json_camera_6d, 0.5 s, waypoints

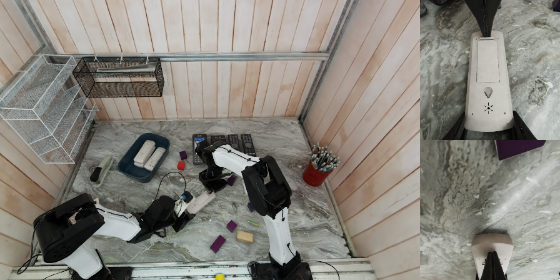R 1 213 939, -13 73 67, 66 57 -50, 0. L -84 285 907, 61 2 79, 63 60 -50, 49. Camera 891, -1 -64 -77
{"right": {"position": [0.001, 0.213, 0.939], "rotation": [0.744, -0.377, 0.551, 0.656, 0.568, -0.498], "gripper": 0.000}, "left": {"position": [-0.084, 0.285, 0.907], "rotation": [0.483, -0.803, -0.349, 0.628, 0.595, -0.501], "gripper": 0.049}}

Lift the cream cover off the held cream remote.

{"right": {"position": [0.002, 0.197, 0.924], "rotation": [0.745, -0.361, 0.561, 0.651, 0.577, -0.493], "gripper": 0.000}, "left": {"position": [-0.084, 0.284, 0.907], "rotation": [0.483, -0.803, -0.348, 0.628, 0.595, -0.501], "gripper": 0.042}}
